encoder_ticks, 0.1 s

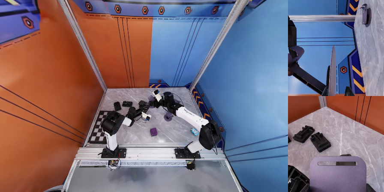R joints 30 90 67 -4 -17 -4, 386 -20 234, 58 69 -43, 75 -66 -6, 58. L joints -29 109 38 70 27 91, 366 13 151, 55 -83 0, 1 1 -100, 18. Camera -114 55 885, 64 0 -76, 0 -100 0
2388,3073,2812,1999,1854,2001,58,1722,3285,2480,2846,2359,3087,18

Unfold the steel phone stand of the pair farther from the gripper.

2304,3190,2878,2020,1793,1939,42,1726,3285,2480,2839,2351,3079,18
